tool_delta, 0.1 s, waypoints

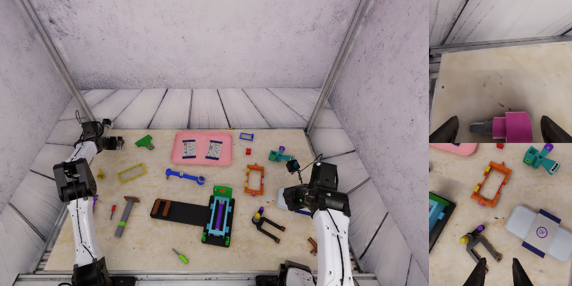R 257 697 380, -14 82 55, 97 -1 26, 26. L -523 864 776, 6 69 72, 100 1 -9, 86. Camera 892, 0 75 66, 100 0 0

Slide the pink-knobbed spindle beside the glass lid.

R500500501499500500501 L492500505501497499500
